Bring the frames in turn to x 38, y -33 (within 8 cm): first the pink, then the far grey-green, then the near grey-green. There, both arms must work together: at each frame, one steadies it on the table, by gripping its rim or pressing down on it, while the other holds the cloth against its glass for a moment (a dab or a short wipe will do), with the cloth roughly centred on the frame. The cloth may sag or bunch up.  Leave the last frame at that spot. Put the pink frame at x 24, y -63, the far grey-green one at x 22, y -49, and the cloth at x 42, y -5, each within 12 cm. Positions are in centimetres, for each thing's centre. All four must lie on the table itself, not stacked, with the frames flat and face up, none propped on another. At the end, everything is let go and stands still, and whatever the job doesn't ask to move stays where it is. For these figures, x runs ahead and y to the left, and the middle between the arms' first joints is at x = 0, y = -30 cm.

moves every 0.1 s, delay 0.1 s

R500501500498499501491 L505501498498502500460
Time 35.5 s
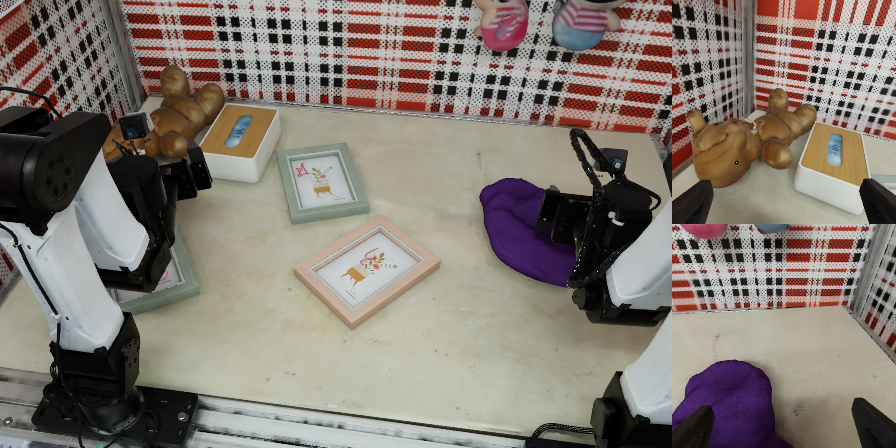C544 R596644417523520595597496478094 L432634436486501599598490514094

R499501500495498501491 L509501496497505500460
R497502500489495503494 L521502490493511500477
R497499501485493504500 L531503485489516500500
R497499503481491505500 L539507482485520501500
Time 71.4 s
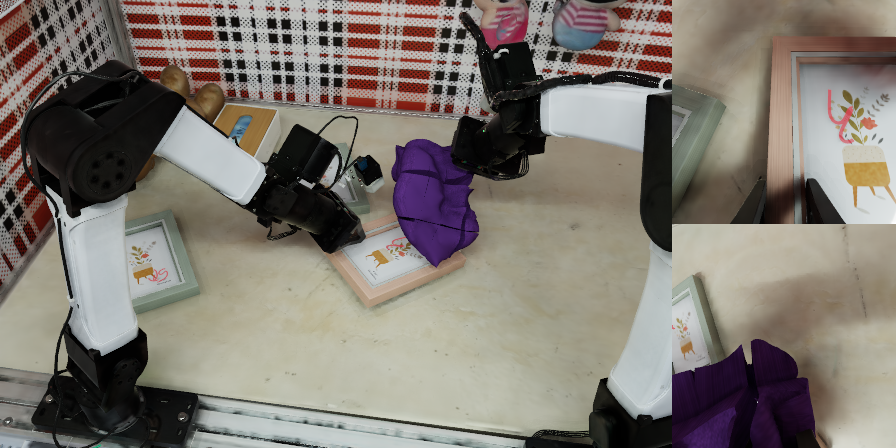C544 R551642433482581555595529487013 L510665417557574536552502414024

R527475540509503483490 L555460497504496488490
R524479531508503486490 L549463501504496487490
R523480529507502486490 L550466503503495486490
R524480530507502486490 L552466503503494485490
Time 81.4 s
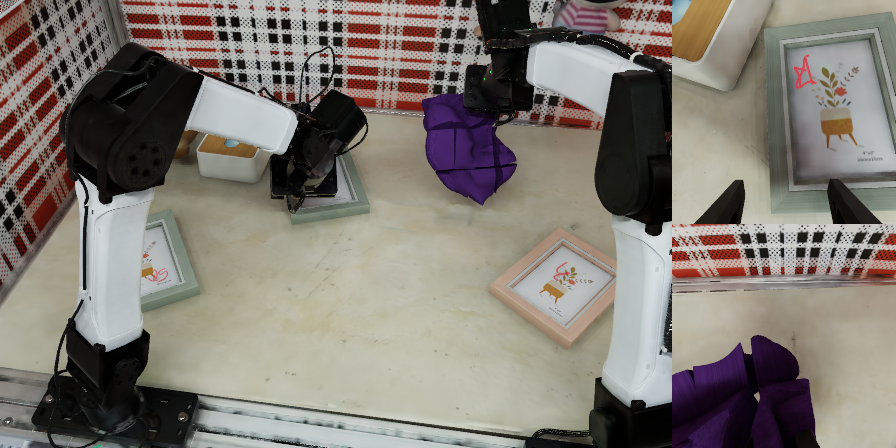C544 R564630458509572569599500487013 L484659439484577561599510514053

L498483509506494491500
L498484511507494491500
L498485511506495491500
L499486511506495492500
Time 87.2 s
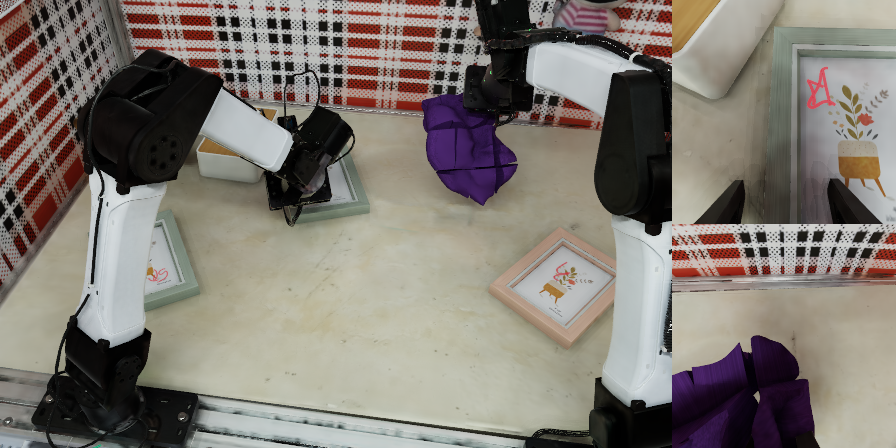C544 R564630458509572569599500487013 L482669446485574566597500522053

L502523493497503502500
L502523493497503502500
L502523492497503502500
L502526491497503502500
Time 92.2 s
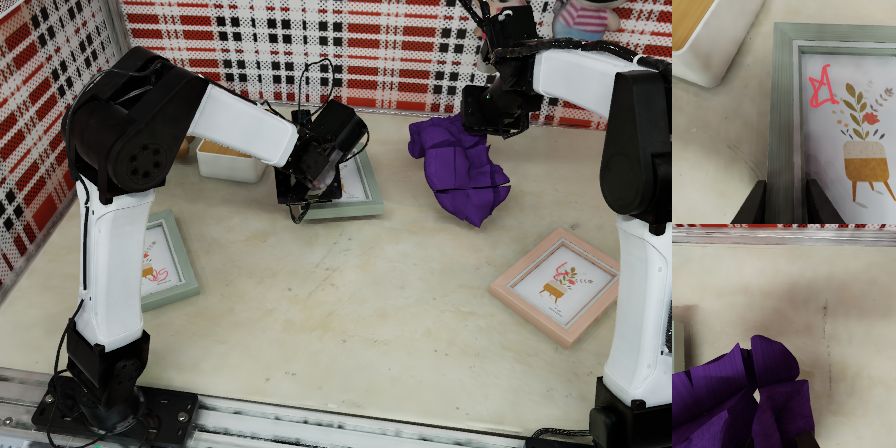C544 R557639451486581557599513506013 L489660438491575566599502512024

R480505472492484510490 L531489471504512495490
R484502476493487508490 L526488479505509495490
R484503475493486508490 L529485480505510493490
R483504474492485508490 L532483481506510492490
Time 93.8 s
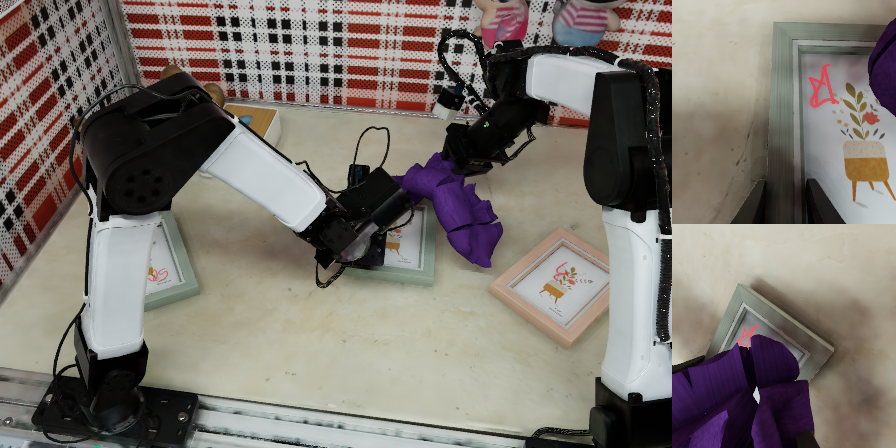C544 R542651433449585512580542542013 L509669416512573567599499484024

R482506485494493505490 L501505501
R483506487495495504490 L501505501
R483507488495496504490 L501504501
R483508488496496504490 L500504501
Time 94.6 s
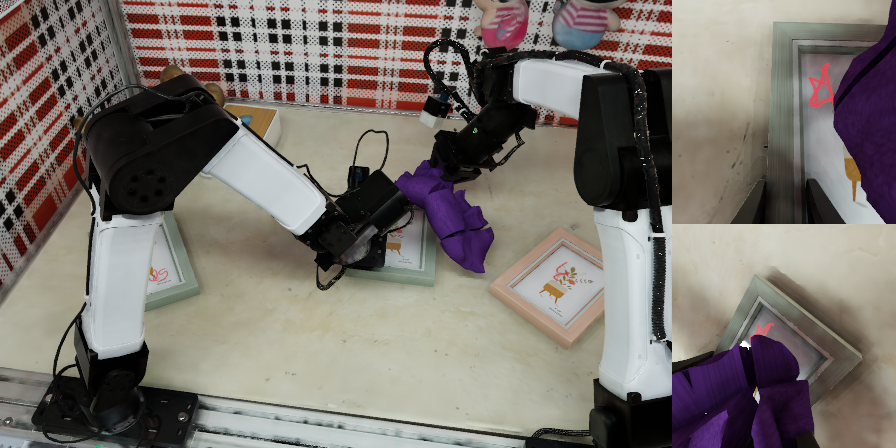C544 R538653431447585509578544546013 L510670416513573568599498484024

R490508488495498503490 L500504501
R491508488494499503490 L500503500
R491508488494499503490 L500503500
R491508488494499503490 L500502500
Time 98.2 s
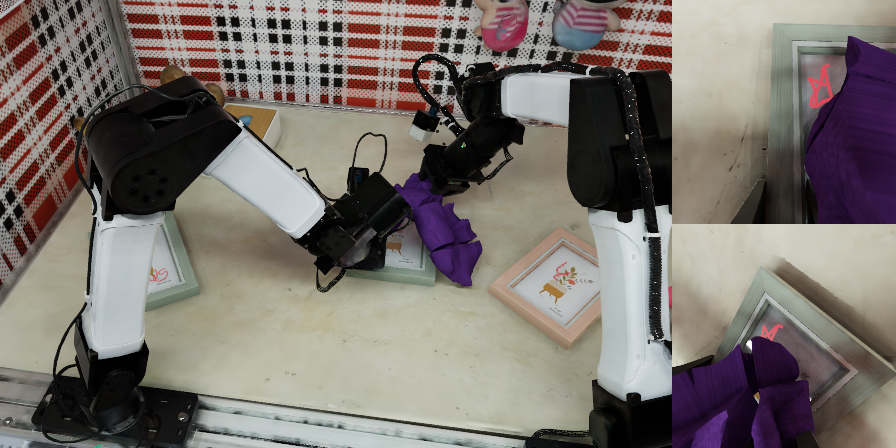C544 R534658429446584507576545546013 L510670416514571569599497483024

R490514492496499501490
R490514490496500501490
R491515490496500501490
R492514490496500501490
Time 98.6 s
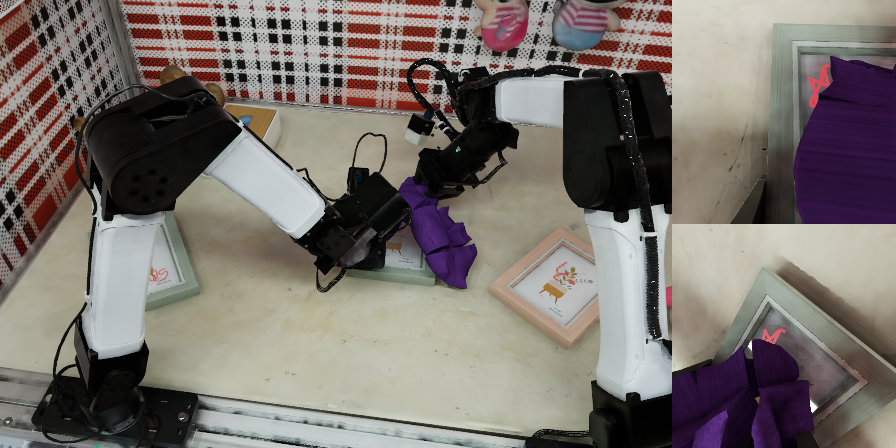C544 R532661430446583508576545546013 L510670416514571569599497483024

R493515490496500501490
R493517488495499501490
R494518487495499500490
R495520486495499499490
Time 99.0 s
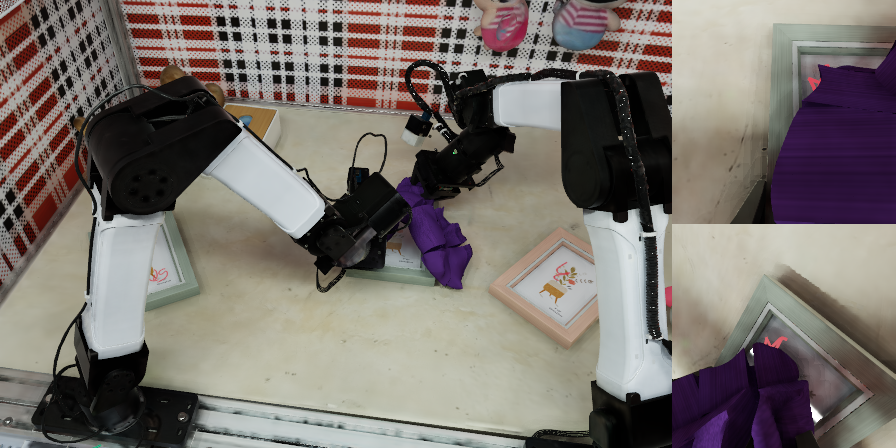C544 R531661430444582509576546547013 L510670416514571569599497483024

R496523485494499499490
R497523485494499499490
R498525484493499498490
R499527483493499498490
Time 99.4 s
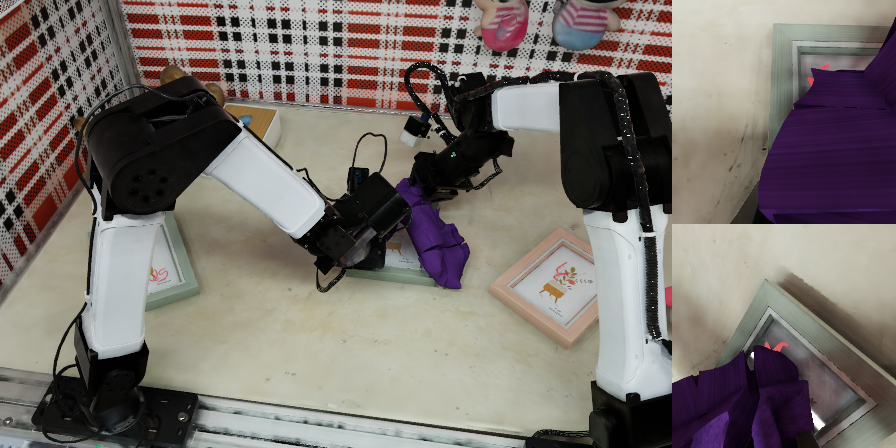C544 R530662431443581511575546547013 L510670416514571569599497483024

R500527483493499498490
R500530482492499497490
R501531481492499497490
R502533481491499496490
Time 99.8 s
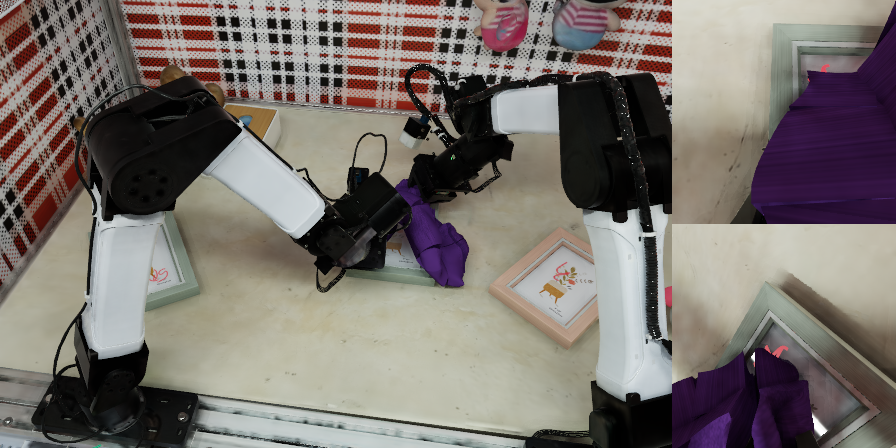C544 R529663431442580512574547548013 L510670416514571569599497483024

R500500500500500500490
R500500500
hold
R500502498
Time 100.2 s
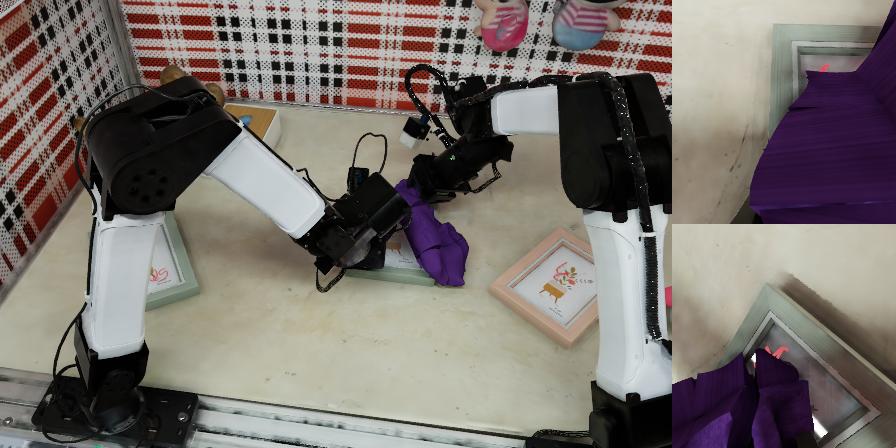C544 R529663431441580512574547548013 L510670416514571569599497483024

R500503498
R499504498
R499504498
R499504498
R499504498
R499505497
R499505497
R500505498
R500504498
R499504498
R499504498
R500504497
R499505497
R500505497
R500505497
R499505497
R499505497
R500505497
R500505497
R499505497
R499505497
R499505497
R500505497
R500505497
R500505497
R500505497
R500505497
R500504497
R500504497
R500504497
R500504497
R500504498
R500505498
R500506498
R500508498
R500509498
R500510497
R500510498
R500510497
R500509497
R500510497
R500510497
R500509497
R500509497
R500509497
R500510497
R500509497
R500509497
R500509497
R500509497
R500509497
R500509497
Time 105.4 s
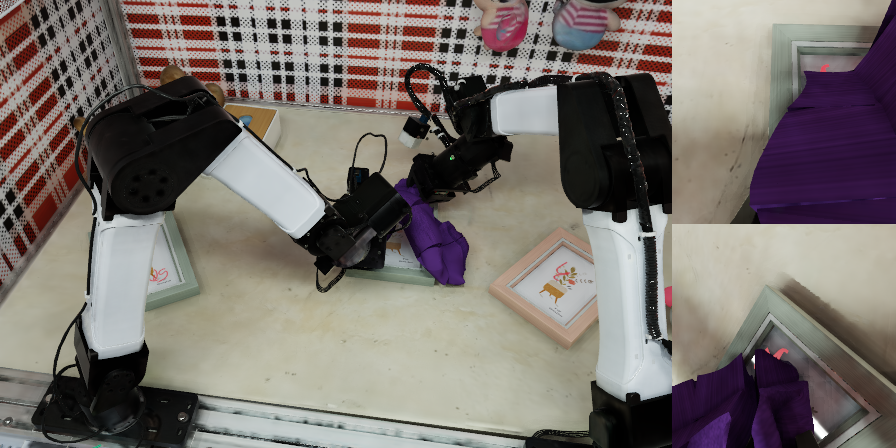C544 R529663432441580512574547548013 L510670416514571569599497483024

R501509497
R501508497
R501508497
R501508497
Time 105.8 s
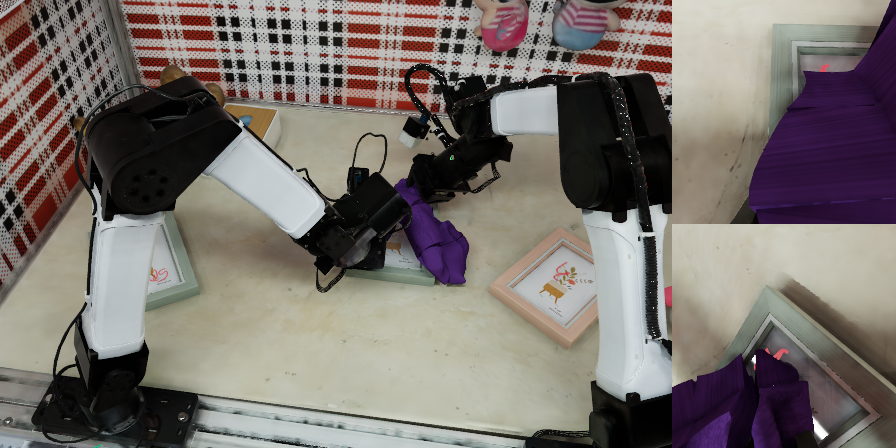C544 R529663432441580512574547548013 L510670416514571569599497483024

R501508497
R500508497
R501508497
R501508497
R505504497
R509501498
R518490500
R528480503
R526479503
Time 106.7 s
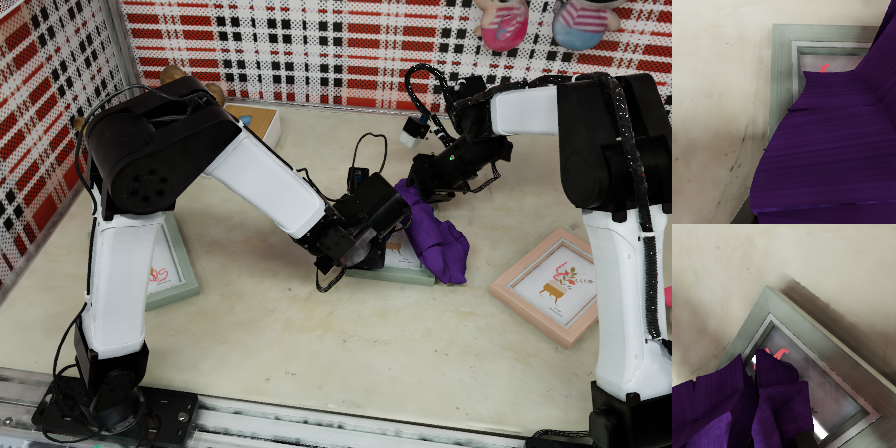C544 R530662432442580511574547548013 L510670416514571569599497483024

R530470504501500499490 L500499499
R530461504503499499490 L500497499
R526458504504498499490 L500497499
R531449494509498495490 L500483499
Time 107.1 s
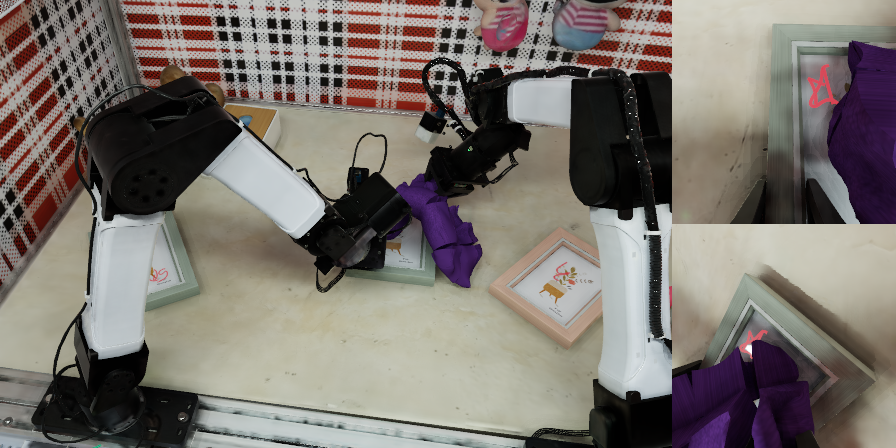C544 R538659433444582510576546546013 L510670416514571569599497483024

R537443481512498490490 L500469499
R544436467516498485490 L504457489499498500490
R534441475515498489490 L504459490
R536444473517498487490 L508452484502496499490
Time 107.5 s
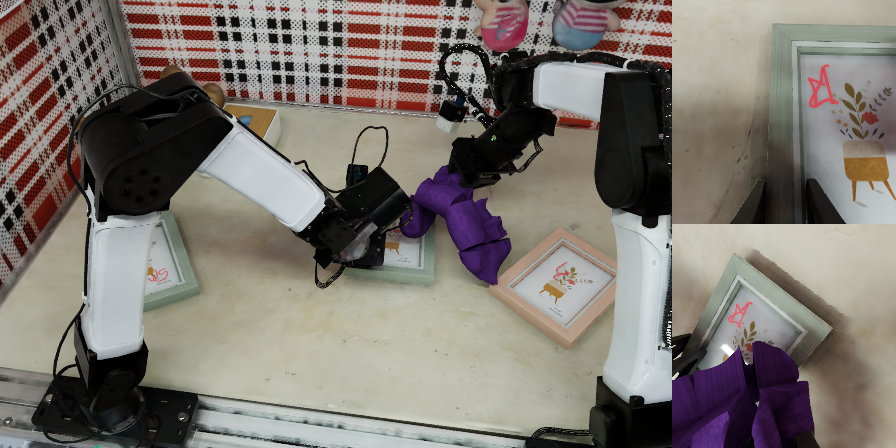C544 R548648425454588516580533551013 L508668413510575565599500485024

R535456475515498487490 L514456477505494497490
R537462470513499485490 L518459469506491496490
R536457473515499486490 L519462466508489495490
R527462483513499490490 L513464482509489494490
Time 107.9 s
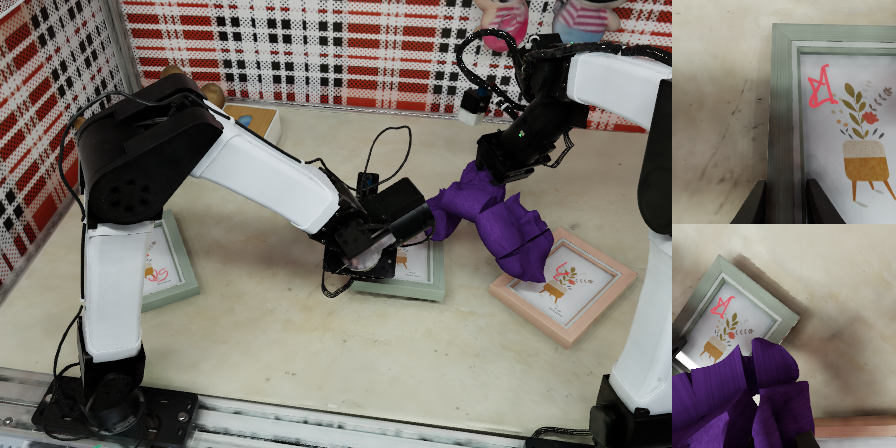C544 R557640417467591523582516554013 L512665400506578562599502487024

R522468486511499493490 L512467485510487494490
R519473489509500494490 L512472483511486495490
R519476486508500494490 L516474475511485496490
R516474489508500496490 L516473479511489495490
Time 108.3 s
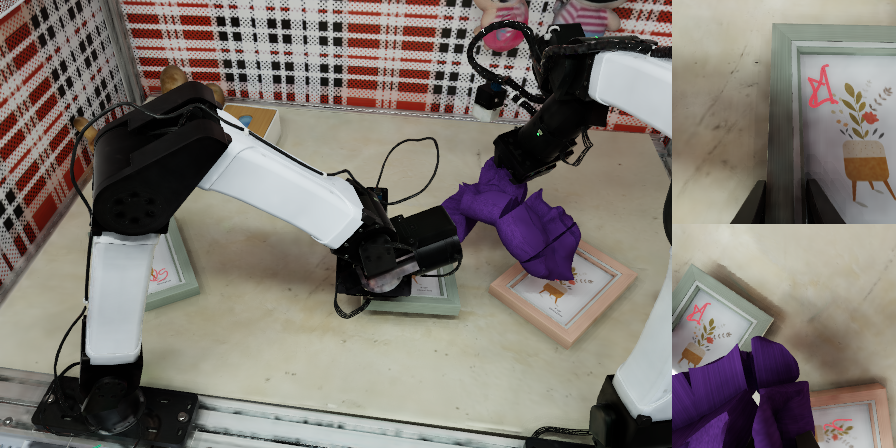C544 R561636413474592528583507556013 L515664391500578563600503497024

R512474493507500498490 L515472479510488494490
R508478496506500500490 L512472479511487495490
R506481496505500500490 L515472475511486495490
R506481497506500501490 L513474479511490496490
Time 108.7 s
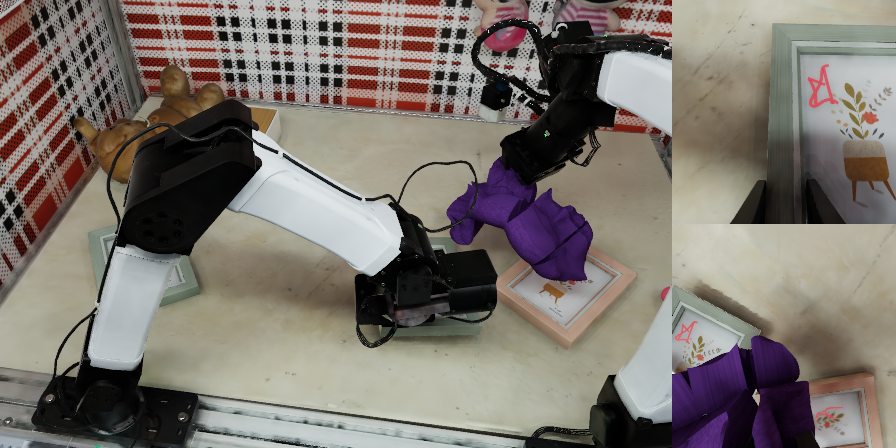C544 R563635412476593529583504556013 L520664380494577563600502507024

R505480497506500501490 L511479478510491496490
R505480497506499501490 L509482481510490497490
R505480498506499501490 L510484484510491497490
R505480498506500501490 L508489491509494497490
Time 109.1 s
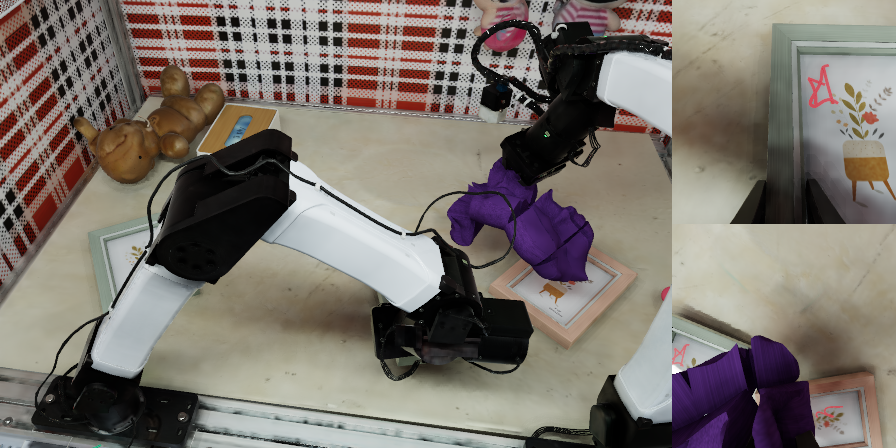C544 R563635412476593529583503556013 L523666370488576564599502516025

R505479498506500501490 L504491497509497497490
R505479498506500501490 L503493503507499497490
R505480498506500502490 L503495503507500499490
R504479498506500502490 L503493504506501499490
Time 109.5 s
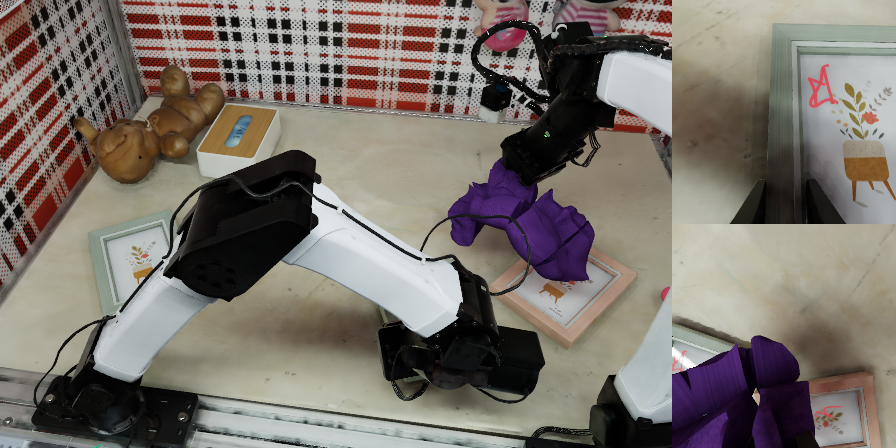C544 R563635412477593529583503556013 L524669368487574566598498521025

R504479498506500502490 L503495504505502500490
R504479498506500502490 L503496502504502500490
R504479498506500502490 L502498502503503501490
R504479498506500502490 L502500501503503501490
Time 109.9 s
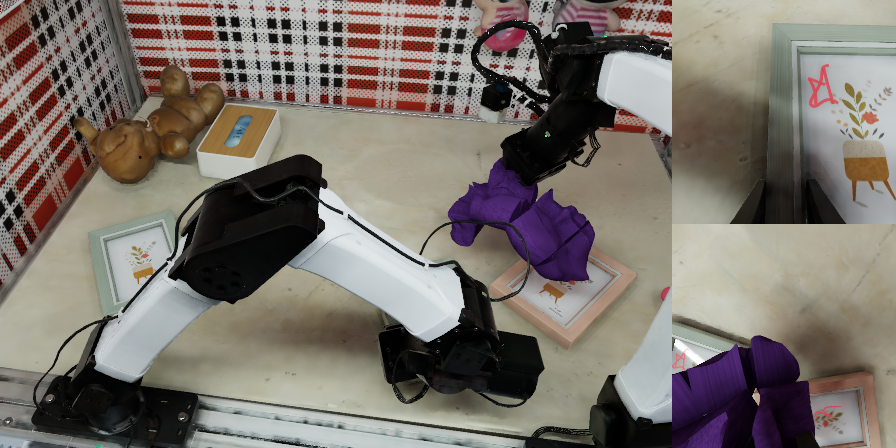C544 R564635412477593530583503556013 L524670369487573568598497521025

R503481498505500502490 L502500501502503500490
R501487498503499502490 L503500500
R498494499 L503500499
R498498501 L503500499
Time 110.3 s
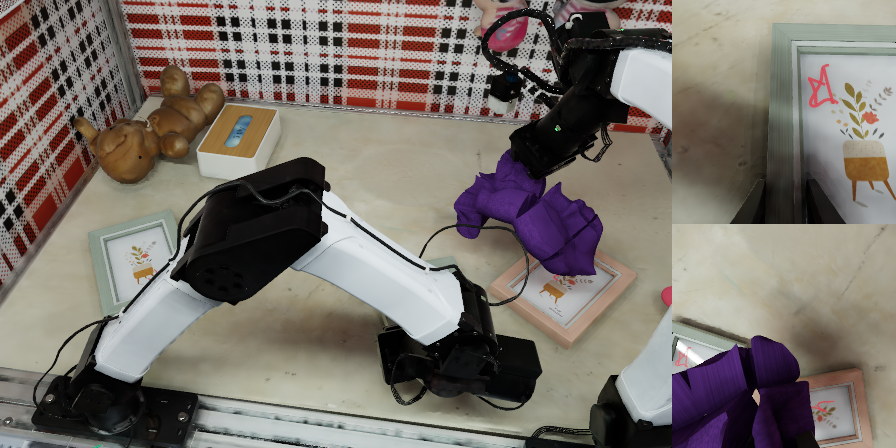C544 R565631411477591533583501556013 L523670369487572569598497521025

R498498501 L503500499
R498497502 L503500499
R498497502 L503500499
R498497502 L503500499
R498497502 L503500499
R498497502 L503500499
R498497502 L503500499
R498497502 L503500499
R498497502 L503500499
R498497502 L503500499
R499497502 L503500499
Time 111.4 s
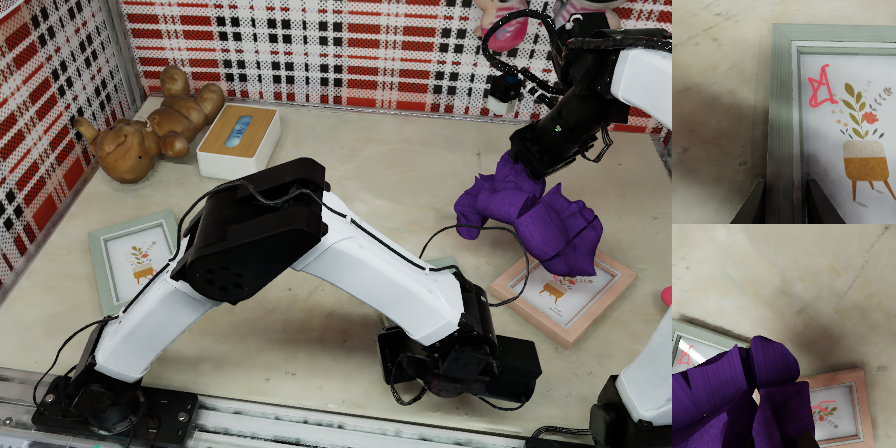C544 R564631411476591533583502556013 L523670369487571569598497521025

R499498502 L503500499
R500498502 L503500499
R500498502 L503500499
R500498502 L503500499
R500498502 L503500499
R500499502 L503500499
R500499502 L503500499
R500499502 L503500499
R500499502 L503500499
R500499502 L503500499
L503500499
L503500499
L503500499
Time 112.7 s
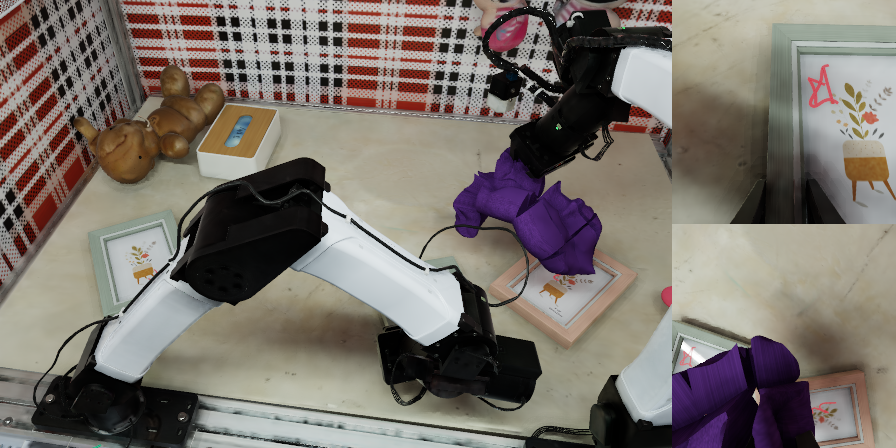C544 R564630411475591534583502556013 L523670369487571569598497521025

L503500499
L503500499
L503500499
L503499499500502500530
L503498499500502500530
L503492498500502500525
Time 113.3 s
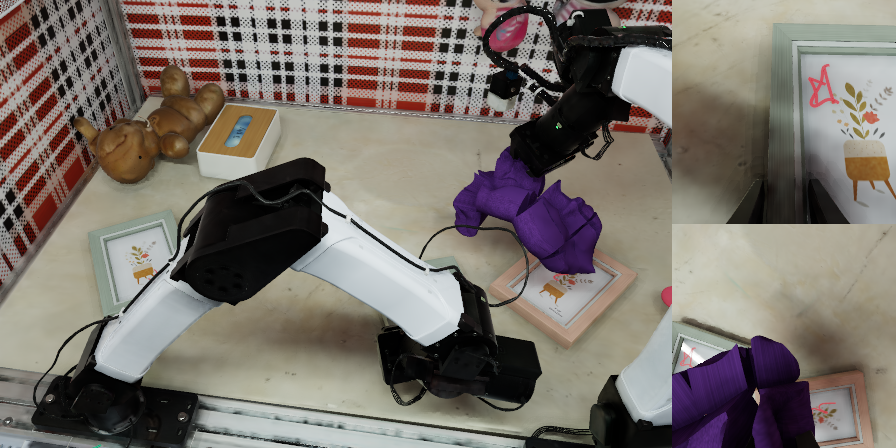C544 R564630411475591534583502556013 L523670369487571569598497521052

L504486498
L504468496
L505451494
L496438495
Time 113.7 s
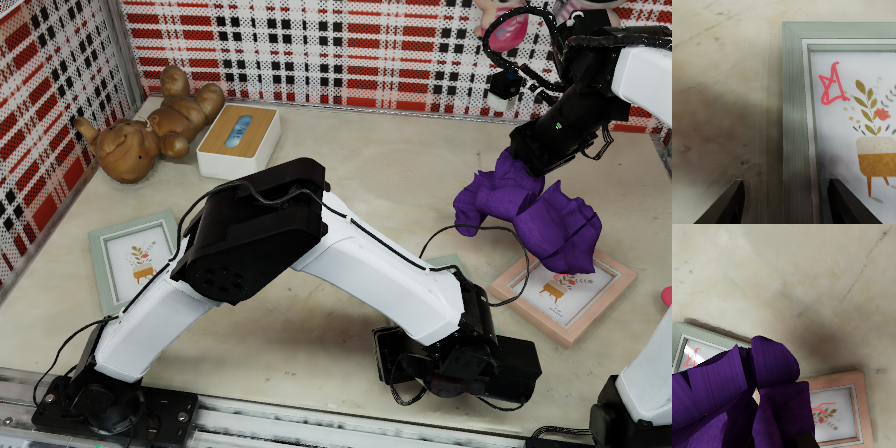C544 R564630411475591533583502556013 L523669369486572568598499521053

L487431497500502499500
L470440502500501499500
L460454507499500499500
L453469510499500500500
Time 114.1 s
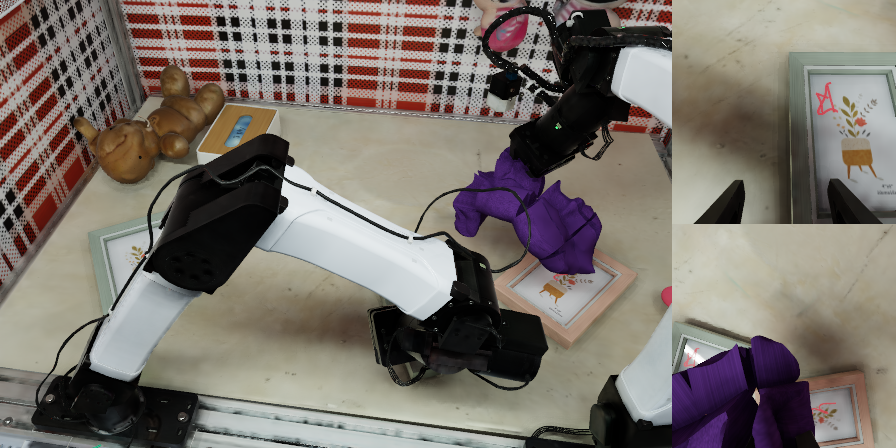C544 R564630411475591533583502556013 L517656368487574566598498522053

L454478512499499500500
L459480514499499497500
L462481513499500496500
L475481510499502495500
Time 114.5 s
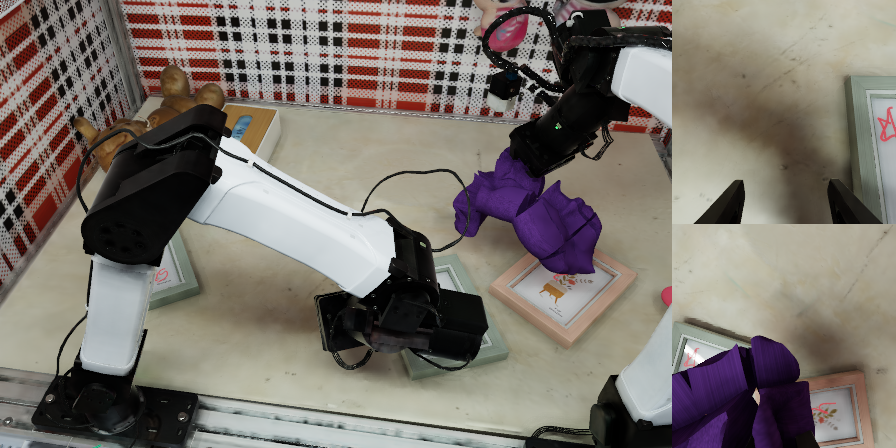C544 R564630411475591533583502556013 L500655371481576563596502527053

L476482510499502495500
L473483511499502495500
L464484513499501496500
L474483511500502496500
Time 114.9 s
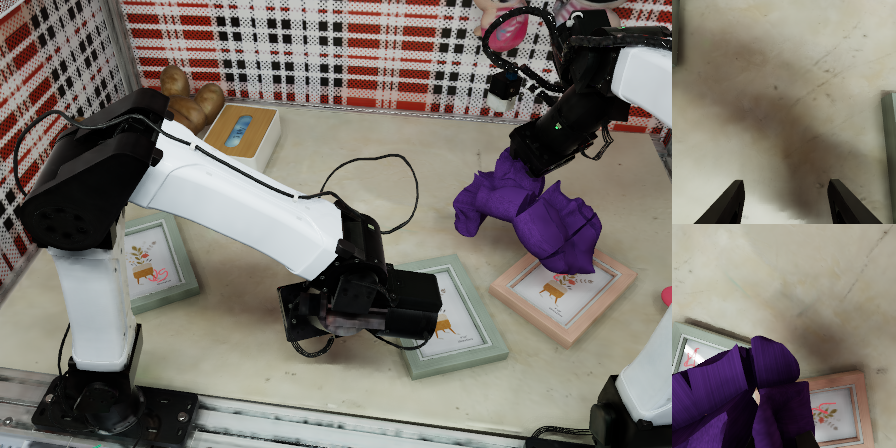C544 R564630411475591533583502556013 L489654373481578560596501529053

L475484511500502496500
L472487511499503497500
L463487513499502498500
L473486511500503497500
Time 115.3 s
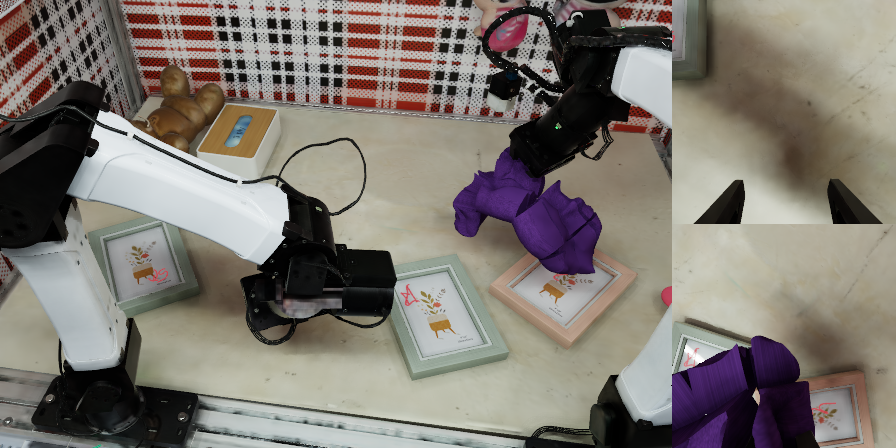C544 R564630411475591533583502556013 L477654376480580556595501532053

L474486511500503497500
L471488512500503498500
L462489514500502498500
L472488511500504498500
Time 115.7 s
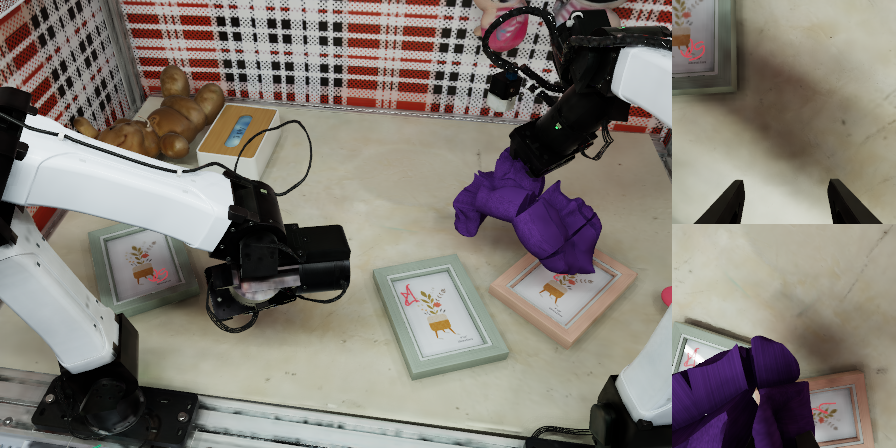C544 R564630411475591533583502556013 L466653379480582553594500535053

L473488511500504499500
L471489512500505500500
L462491513500504500500
L471490511501505499500
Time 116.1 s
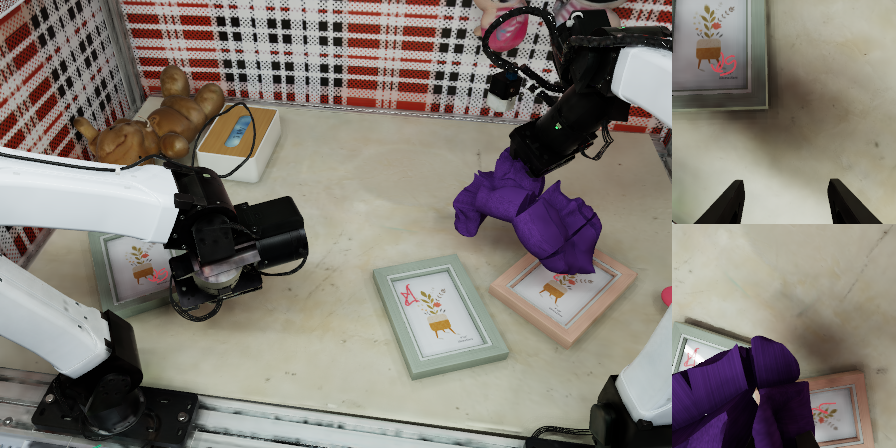C544 R564630411475591533583502556013 L455653381480584550592500538053

L472490511501506500500
L470490512500506500500
L462491514500505500500
L473490511501507500500
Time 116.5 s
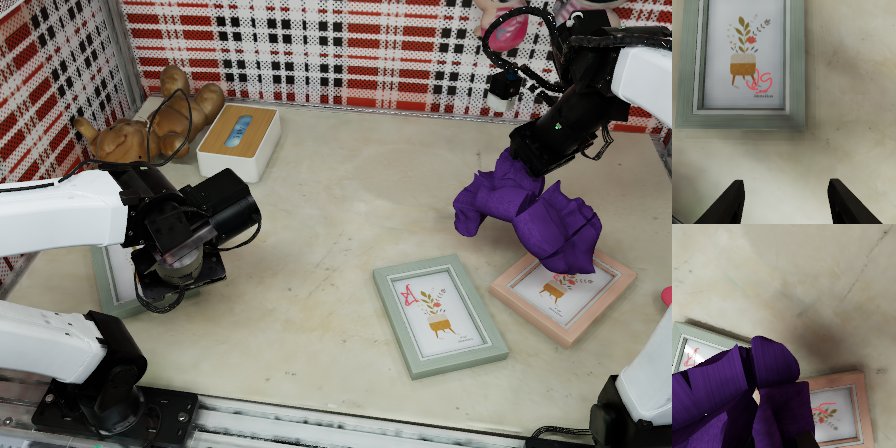C544 R564630411475591533583502556013 L442653384479586546590499543053

L475491511501509501500
L473491513501510501500
L463491516501507501500
L474489515502509501500
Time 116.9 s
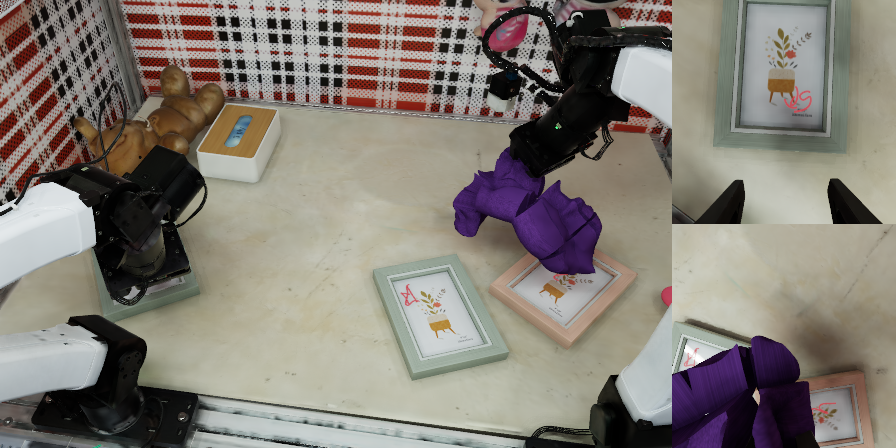C544 R564630411475591533583502556013 L430654385478589540588500547053

L477488517504512501500
L477490519504513501500
L470489520504509502500
L476489520505511503500
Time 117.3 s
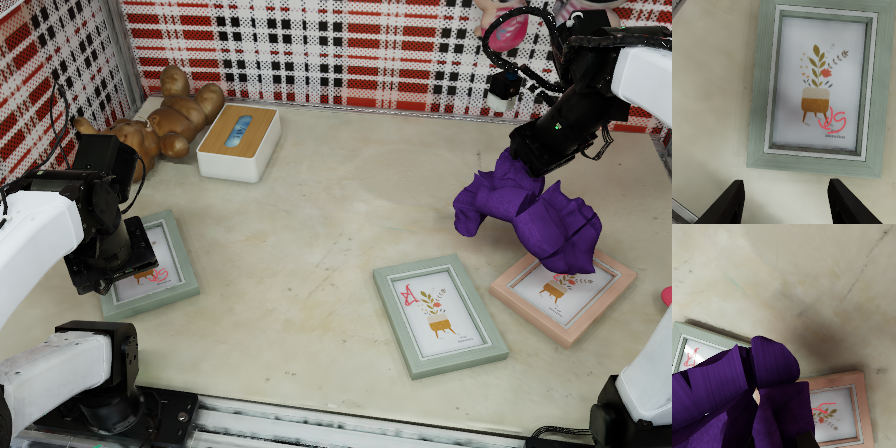C544 R564630411475591533583502556013 L420654386480591537587499549053

L483492520506512503500
L486492520508511504500
L487494519508509504500
L488494517508507505500
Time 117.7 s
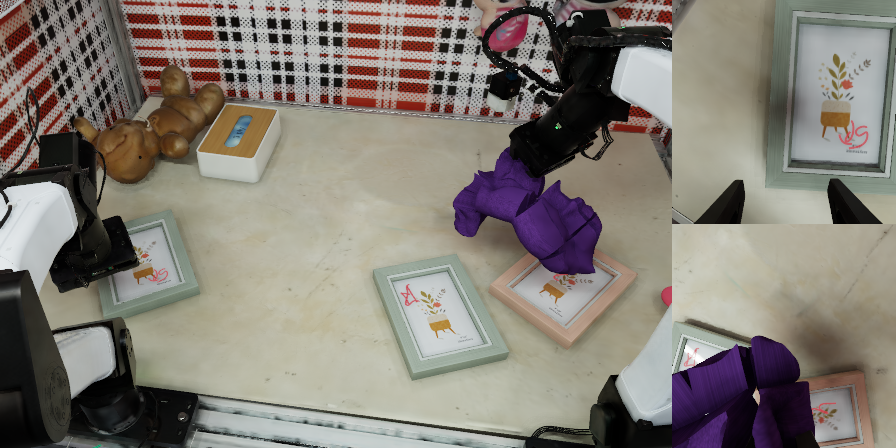C544 R564630411475591533583502556013 L416657388484592536589498545053

L488492516508506505500
L490489516509505506500
L491490515508504506500
L493492514508504506500
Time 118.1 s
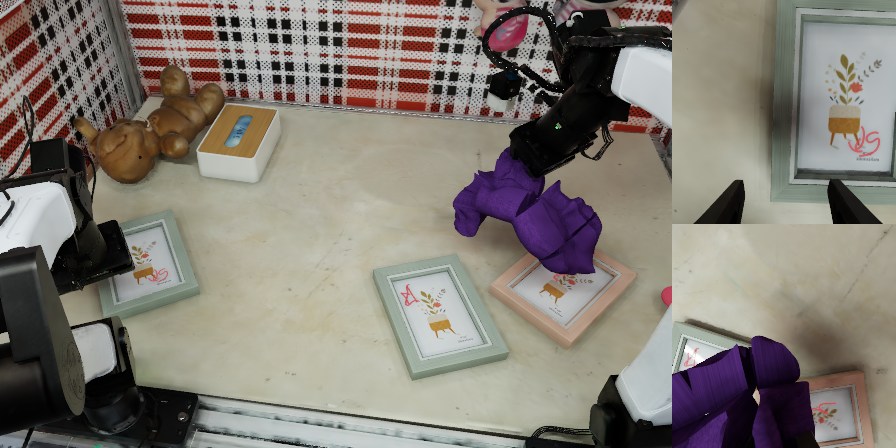C544 R564630411475591533583502556013 L414659389485592535590498543053

L493494512508504506500
L493494512508503506500
L492491512508503506500
L492487513508503506500
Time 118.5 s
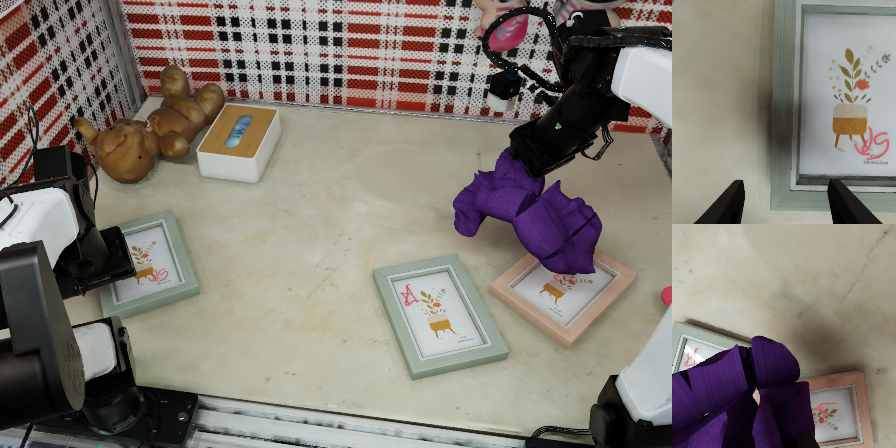C544 R564630411475591533583502556013 L414662388485593535591499542053

L492485513508503506500
L493485513508502506500
L493486512508502505500
L493486512507502505500
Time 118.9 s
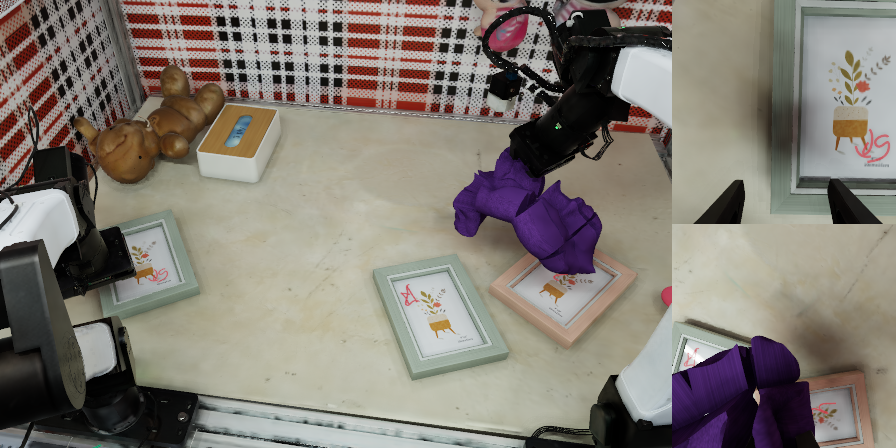C544 R564630411475591533583502556013 L414662389485592536591499542053

L493486511507502505500
L493486511507502505500
L493485512508502506500
L493485512507502506500
L493485512507502506500
L494485511507503505500
L494485512508503505500
L494485512508503505500
L493485512508502506500
L493485512508502506500
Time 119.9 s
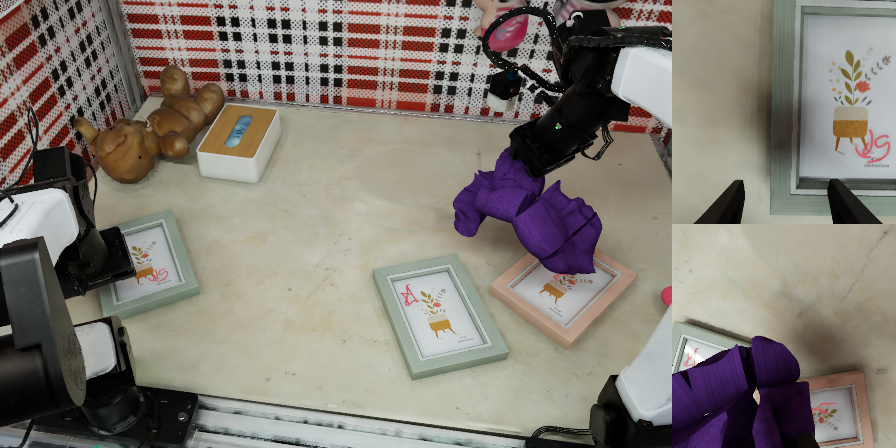C544 R564630411475591533583502556013 L414662389486592535591498542053

L493485511508502506500
L494485511507502506500
L494485511507502506500
L494485512508502506500
L493485511508502506500
L493485511507502506500
L493485511507502506500
L494485511508502506500
L493485511508502506500
L493486512508502506500
L493487512507503506500
L493490513507503505500
L493493513507503505500
L493493513508503506500
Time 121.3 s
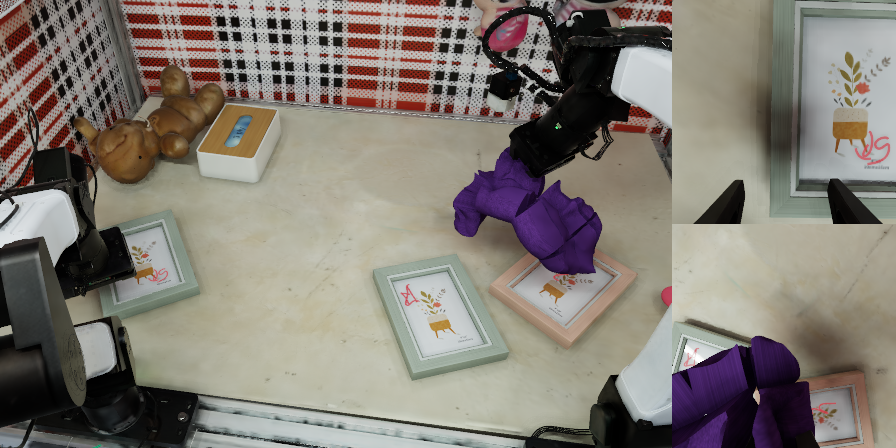C544 R564630411475591533583502556013 L414663389485592536591498542053

L493493514508503506500
L492493515508503506500
L492492515508503506500
L492492516508503506500
